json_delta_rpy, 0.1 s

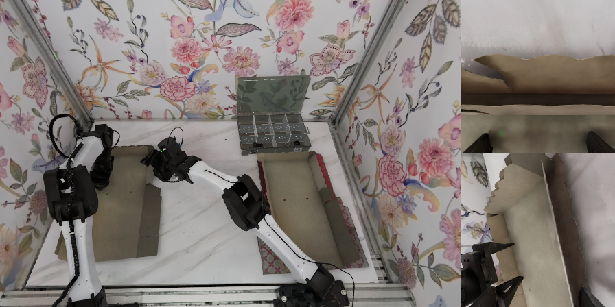R 494 206 56, 38 75 -54, -24 -48 -84, 69. L 483 396 19, 0 35 -93, 100 0 1, 80. Camera -108 -28 900, 60 -8 -79, -11 -99 2

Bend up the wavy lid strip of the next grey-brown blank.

{"right": {"position": {"x": -0.7, "y": 1.8, "z": 2.0}, "grip": 0.74}, "left": {"grip": 0.85}}
